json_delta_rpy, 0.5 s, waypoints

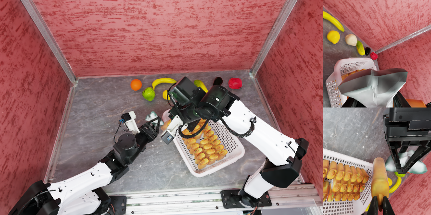R 240 -11 282, 29 37 -88, 54 70 47, 5. L 276 63 222, 82 -56 -8, -21 -44 87, 41. Camera -107 44 890, 56 -1 -83, -5 -100 -2

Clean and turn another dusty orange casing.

{"right": {"position": {"x": 26.4, "y": 38.8, "z": 80.3}, "rotation": {"roll": 11.8, "pitch": -10.1, "yaw": 0.0}, "grip": 0.00}, "left": {"position": {"x": 1.1, "y": 0.6, "z": 0.7}, "rotation": {"roll": -0.4, "pitch": 0.0, "yaw": 0.4}, "grip": 0.33}}
